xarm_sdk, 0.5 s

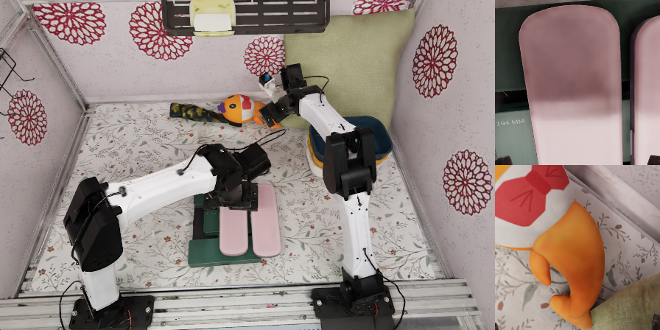R 591 -151 117, 60 26 -76, 58 -79 19, 93. L 237 -5 123, 20 -3 -98, -9 -100 1, 87. Camera -139 -30 838, 57 -2 -82, -4 -100 0
right.set_servo_cartesian([591.2, -150.6, 117.1, 166.2, -38.6, 44.8])
right.set_gripper_position(845)
left.set_servo_cartesian([236.7, -5.2, 122.7, 179.3, -11.6, -5.0])
left.set_gripper_position(793)

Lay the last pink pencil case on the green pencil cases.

right.set_servo_cartesian([590.7, -150.7, 116.0, 166.3, -38.4, 44.7])
right.set_gripper_position(850)
left.set_servo_cartesian([336.2, 60.7, 116.3, 177.0, -16.0, -45.1])
left.set_gripper_position(850)
